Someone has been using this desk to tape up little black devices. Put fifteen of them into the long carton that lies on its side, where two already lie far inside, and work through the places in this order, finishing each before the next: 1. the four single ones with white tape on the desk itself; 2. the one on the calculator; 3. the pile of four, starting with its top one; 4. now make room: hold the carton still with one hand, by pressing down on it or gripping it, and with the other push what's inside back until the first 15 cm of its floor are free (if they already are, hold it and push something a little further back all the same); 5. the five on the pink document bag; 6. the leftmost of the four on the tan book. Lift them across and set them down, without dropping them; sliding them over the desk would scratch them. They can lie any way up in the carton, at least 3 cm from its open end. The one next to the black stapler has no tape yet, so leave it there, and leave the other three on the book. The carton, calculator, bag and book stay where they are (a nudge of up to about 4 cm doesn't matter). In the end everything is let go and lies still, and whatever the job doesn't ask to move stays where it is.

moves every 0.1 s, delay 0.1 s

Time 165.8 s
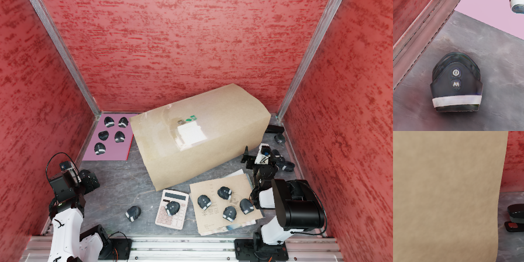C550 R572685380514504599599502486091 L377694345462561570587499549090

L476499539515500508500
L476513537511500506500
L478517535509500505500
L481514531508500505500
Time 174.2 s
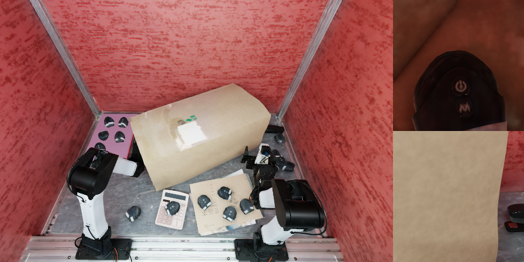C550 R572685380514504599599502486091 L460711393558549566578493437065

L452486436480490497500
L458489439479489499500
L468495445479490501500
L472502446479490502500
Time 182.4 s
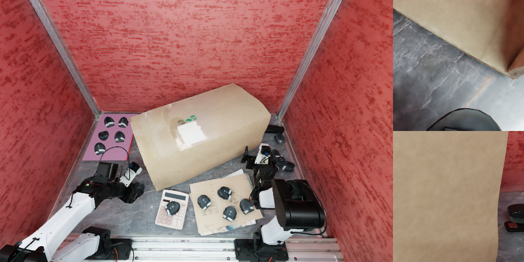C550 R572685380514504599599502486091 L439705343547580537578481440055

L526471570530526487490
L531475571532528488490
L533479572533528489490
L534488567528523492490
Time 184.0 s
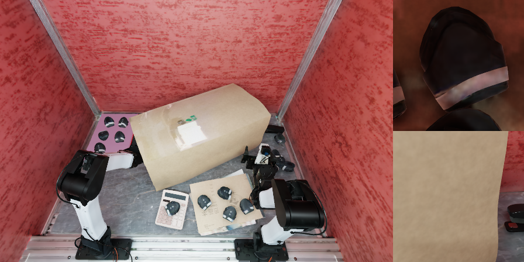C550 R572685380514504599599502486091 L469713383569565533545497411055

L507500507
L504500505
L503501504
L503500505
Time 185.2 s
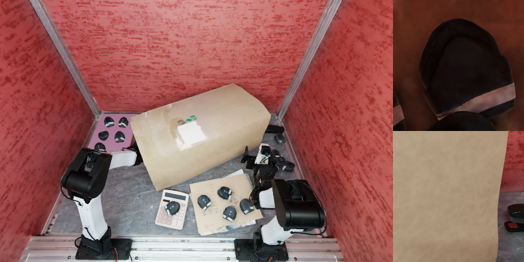C550 R572685380514504599599502486091 L471713385568566532545497411066

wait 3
L499492498504502495500
L498485496507504491500
L482485482504505491500
L468484470499504493500
L448478464494493497500
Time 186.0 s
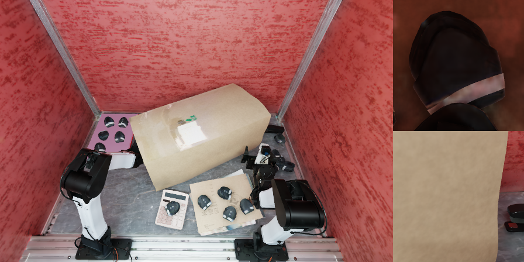C550 R572685380514504599599502486091 L467714381571563531544495410066

L439474461491483500500
L435476446487472503524
L434482436484465506524
L443487430486463507513
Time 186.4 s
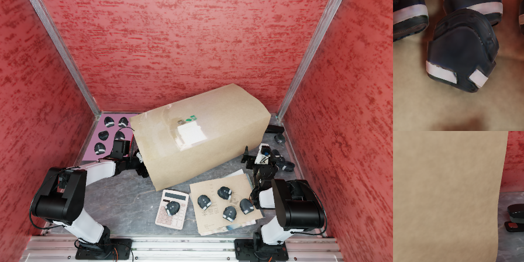C550 R572685380514504599599502486091 L445703365559567545567490426089

L452490431489463507500
L467495432492467504500
L477498434494470502500
L494498437497478499500
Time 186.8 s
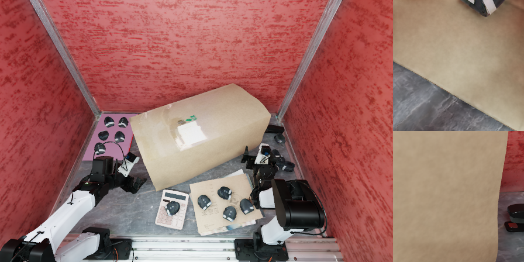C550 R572685380514504599599502486091 L437696348543568559584493447090

L503497440498484497500
L514497445497494498500
L519497450495501499500
L523500455491506506500
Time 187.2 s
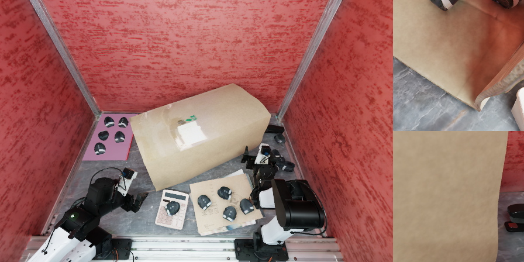C550 R572685380514504599599502486091 L446691329549564559582490444090

L526491462493508509500
L530485468496508512500
L531487472498508514500
L525490479500506511500
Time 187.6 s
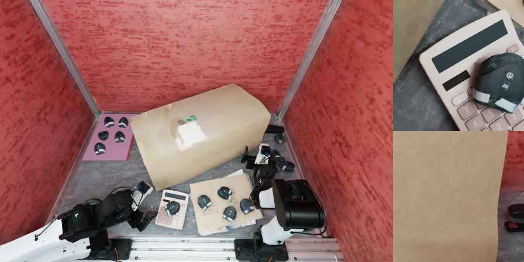C550 R572685380514504599599502486091 L462688312551576541567495426090

L520490486502505507500
L508492495502501502500
L500493501
L496494504503498499500
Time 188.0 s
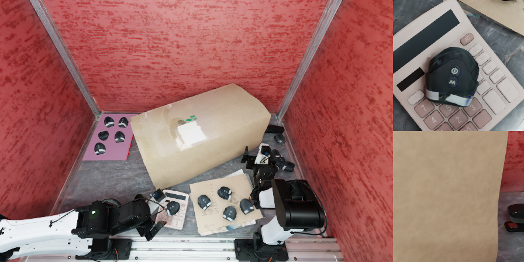C550 R572685380514504599599502486091 L467687309549579538564498423090

L495495504503498499500
L495495504503498499500
L495495504502498499500
L496496503
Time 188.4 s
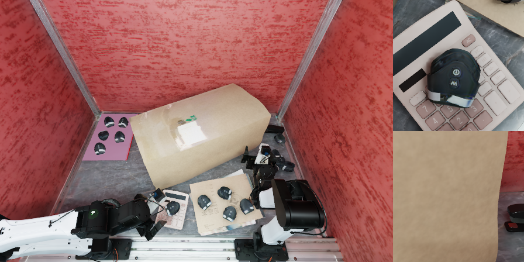C550 R572685380514504599599502486091 L466687309549578540564499423090

L497498502
L499499501
hold
hold
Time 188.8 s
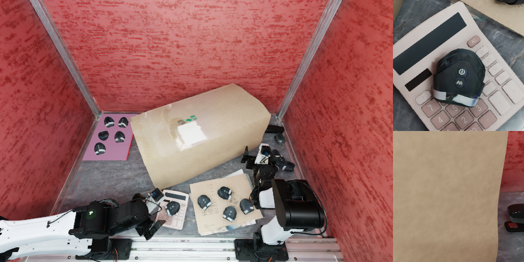C550 R572685380514504599599502486091 L465686310548578541565499424090

hold
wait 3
L509496508503495494491
L518493515506491487491
L529503520509488483495
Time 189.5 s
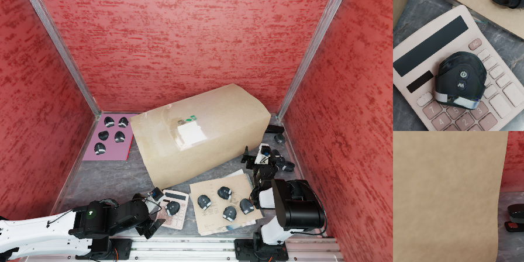C550 R572685380514504599599502486091 L467684311550574544568498426081

L535517522510487481500
L532536516508492488500
L530542512506497493500
L525535510504501494500
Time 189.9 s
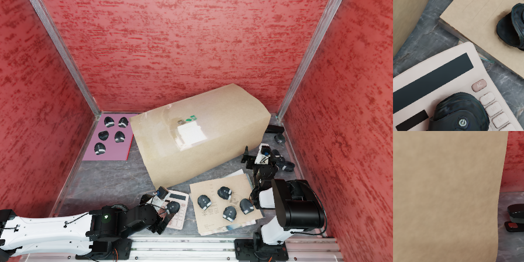C550 R572685380514504599599502486091 L474696316550568553574498433081

L522529510502503495500
L517522511502502495500
L514521511501502496500
L505523507500501500500
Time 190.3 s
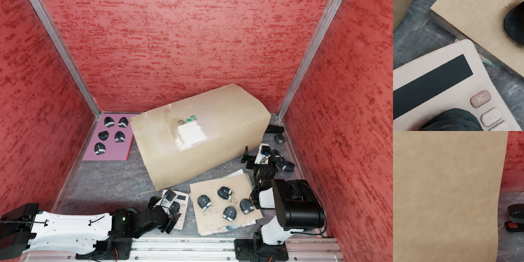C550 R572685380514504599599502486091 L479706320551566555574498433081

L498525505499500503500
L497519502499501503500
L496514500
L497510499
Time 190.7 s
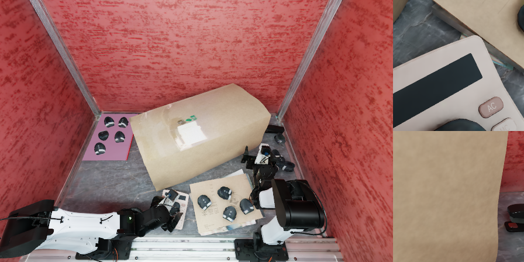C550 R572685380514504599599502486091 L479709321549567555575499434081

L497509498
L496510498
L495511497
L496509498
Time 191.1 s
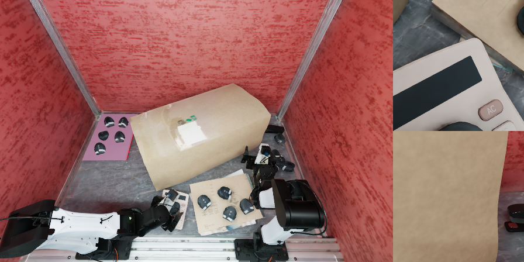C550 R572685380514504599599502486091 L479710321550567555575499434081

L498505498
hold
hold
hold
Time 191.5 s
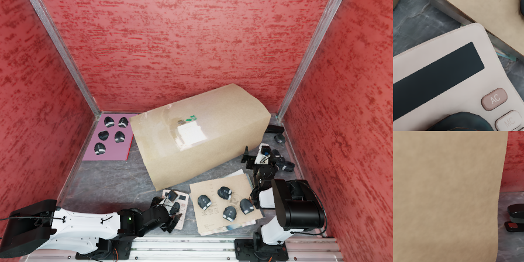C550 R572685380514504599599502486091 L478711321550568554574499433081

hold
L499501500500499500460
L500501500500499500460
L500500500500499500460
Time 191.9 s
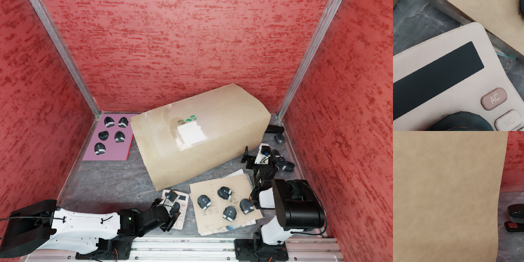C550 R572685380514504599599502486091 L478711321550568554574499433056

L500500500500500500460
L500500500500500500460
L500500500500500500460
hold
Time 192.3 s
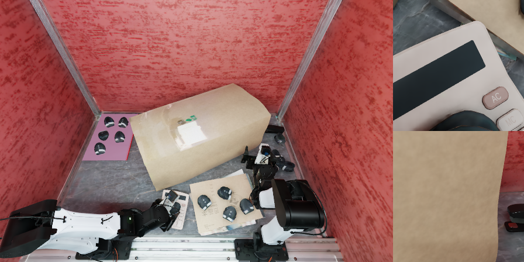C550 R572685380514504599599502486091 L478711321550568554574499433056

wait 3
L500492501501499497490
L500485501502499493490
L495480493501505492490
L489479486500510492490
L475482485498514494490
L462488488496515497490
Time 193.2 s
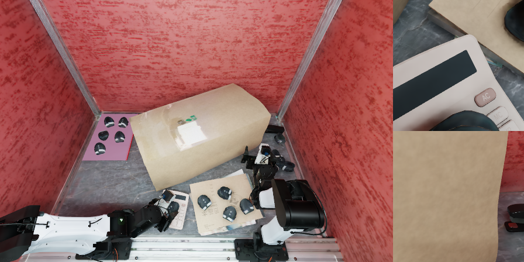C550 R572685380514504599599502486091 L476704318560561552570492429056

L455492496497512499490
L456496498498510500490
L461500499499509502490
L465504499499508504490
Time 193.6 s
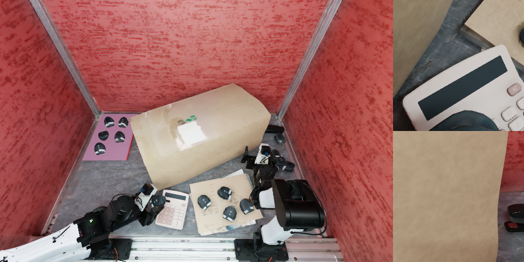C550 R572685380514504599599502486091 L460697324564554554570487429056

L469501504499508504490
L472496511500508504490
L476489523500511504490
L483480532501515503490
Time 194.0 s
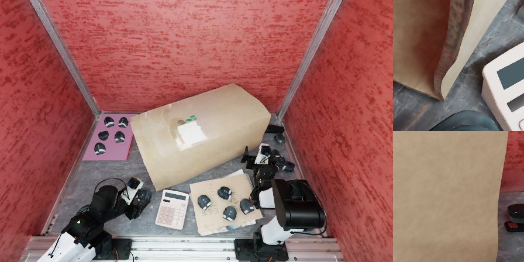C550 R572685380514504599599502486091 L445700331556561556576489436056

L495479537502524501490
L504481538505531498490
L516481540511539493490
L523481541516543489490
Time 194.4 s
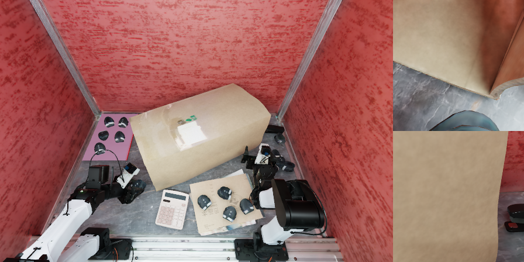C550 R572685380514504599599502486091 L441701344562569537564482426056

L535482542522546483490
L544483542526548479490
L554489537525544477490
L562492531524541477490
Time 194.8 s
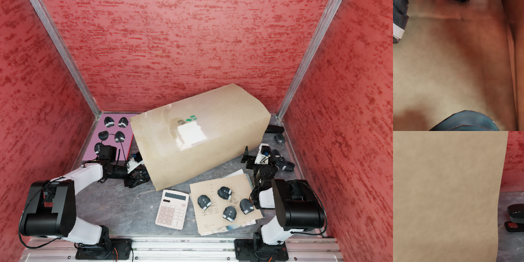C550 R572685380514504599599502486091 L449704359581557515527487405056

L561496521517531482490
L555500517510522488490
L546502513505512494490
L540504513502505498490
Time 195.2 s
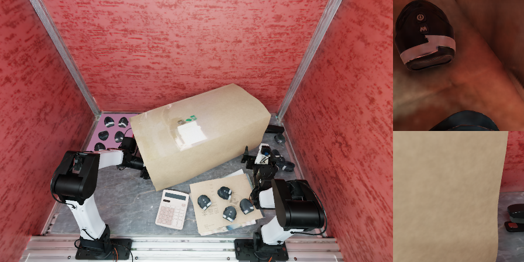C550 R572685380514504599599502486091 L467708366587548498499498400056

L535501510499502499490
L531500510
L526500510498500500490
L523503507498500501490
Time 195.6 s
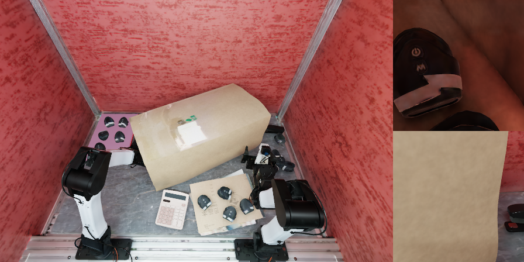C550 R572685380514504599599502486091 L476710367587550497497499400056

L519504503498502501490
L517505500498503501490
L511503500498503501490
L507501500
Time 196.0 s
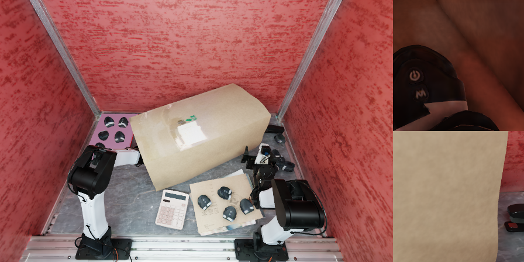C550 R572685380514504599599502486091 L481712368586551495495498400056

L504500500
L504500499
L504500499
L503501499
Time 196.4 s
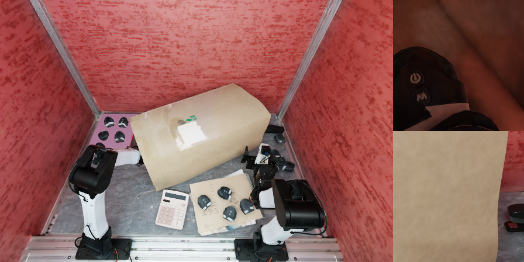C550 R572685380514504599599502486091 L481711368586552495495498400056

L503501498499501499514
L502501497499501499512
L502501497499501499511
L501501498
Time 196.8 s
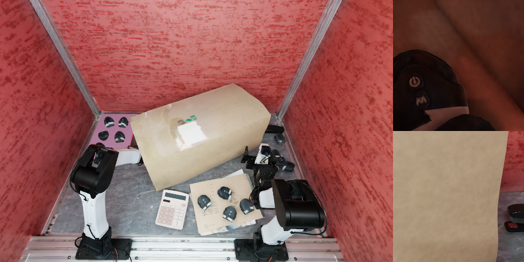C550 R572685380514504599599502486091 L482712368586551494494497400067

hold
hold
hold
hold
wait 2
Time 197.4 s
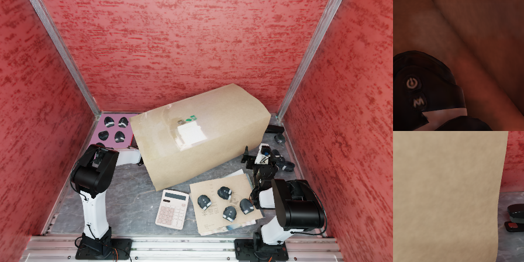C550 R572685380514504599599502486091 L482712368586551493494497400067

hold
hold
R503509498494501501500 L494497495499501498500
R506518496488502502500 L490494492498503496500
R510516494486503502500 L483489490498504494500
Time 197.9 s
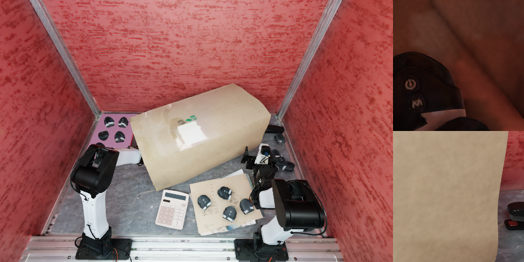C550 R573687379514508599599501486091 L482712367586550492493496400067

R514511493486504503500 L477484491499503493500
R516507492486505503500 L470480492499501492500
R516506492485505504500 L466476490500499492500
R516508489483505505500 L454475501502488499500
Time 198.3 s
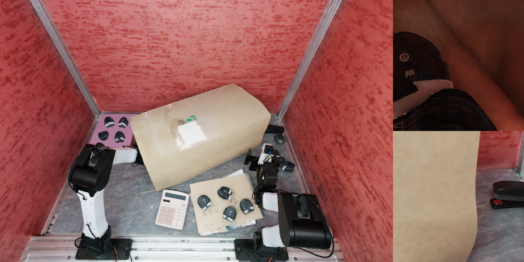C550 R578687377519518597598501480091 L474711366589545491493493400067

R517510487481506505500 L444473512503477507500
R518512483478506506500 L436471520503464512500
R519513481476507507500 L432473525502455516500
R521511476473508509500 L435478523501450514500
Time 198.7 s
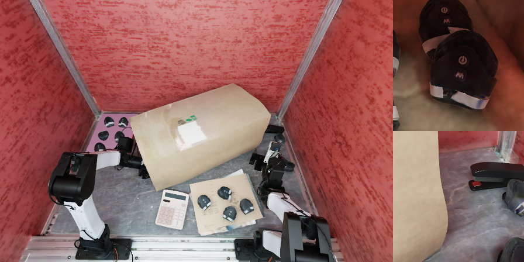C550 R584685374525532591596501473091 L456705368584552516522494403067

R520510473471509510500 L438480524500447511500
R520507468468510512500 L444483521500449506522
R519506465467510513500 L448483519502451503522
R519505460465511515500 L462486511503465501512
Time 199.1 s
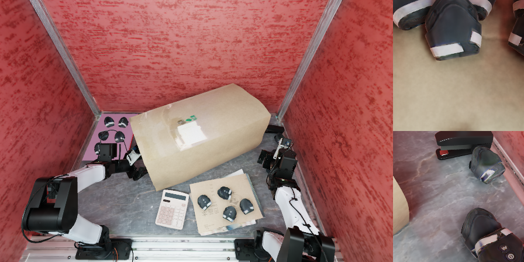C550 R593681368531554578592502462091 L440702370564560548563495423089

R517505456463512516500 L475488504503478501500
R516504458463512517500 L484488505504487501500
R515502459464512517500 L488489506505492501500
R514497473475510513500 L490489507505494502500
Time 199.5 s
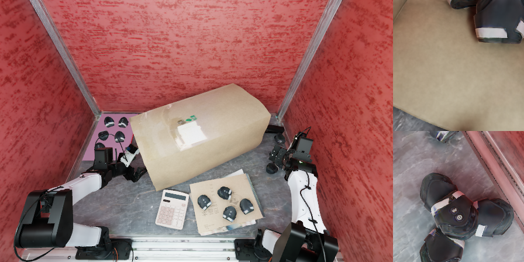C550 R602676361533577555586500449091 L437702369556561556574493434089

R512493486485507508500 L491488507505495502500
R504498491491503505500 L491488507506495502500
R500501493494502504500 L491487507506496502500
R498503493496501503500 L493489506505497502500
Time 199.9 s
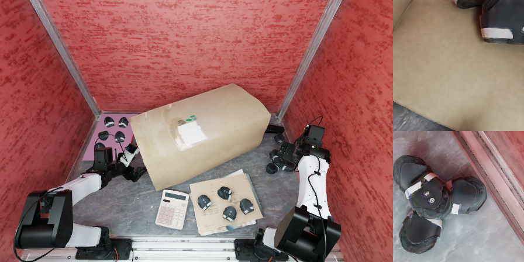C550 R605674359531584545583499445091 L435701370554560559576494435089

R499502494497501503500 L495493504503498502500
R499501496498501502500 L498497502
R500500497 L499498501
hold
